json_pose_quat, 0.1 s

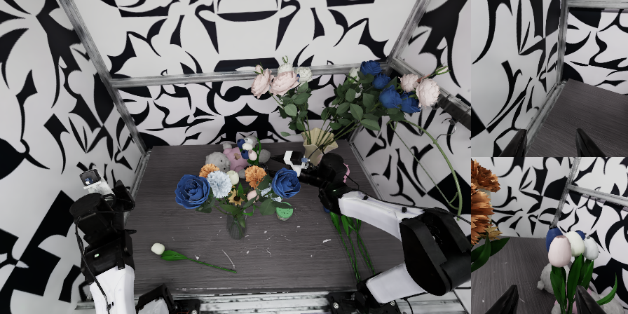R 366 -50 284, 42 91 -1, 86 -40 30, 49. L 279 436 325, 88 41 -23, 43 -91 0, 41. Camera -75 68 824, 67 0 -74, -4 -100 -3
{"right": {"position": [0.366, -0.050, 0.284], "rotation": [0.284, -0.533, -0.468, -0.646], "gripper": 0.049}, "left": {"position": [0.279, 0.436, 0.325], "rotation": [0.134, -0.764, -0.172, -0.607], "gripper": 0.041}}

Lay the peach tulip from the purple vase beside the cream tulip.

{"right": {"position": [0.387, -0.050, 0.291], "rotation": [0.246, -0.531, -0.460, -0.668]}, "left": {"gripper": 0.040}}
